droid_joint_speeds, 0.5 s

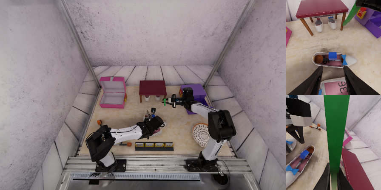R joints 11 104 65 10 -68 -62, 402 -75 201, 17 97 -18, 83 -4 56, 13. L joints -59 91 53 -10 -33 -33, 288 14 122, 77 -19 -61, -23 -97 1, 48. Camera -139 71 902, 65 2 -76, 0 -100 -2

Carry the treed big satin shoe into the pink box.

[0.00, 0.00, 0.00, 0.00, 0.00, 0.00, 1.00, 0.11, 0.18, 0.00, 0.29, 0.08, 0.11, 0.50]
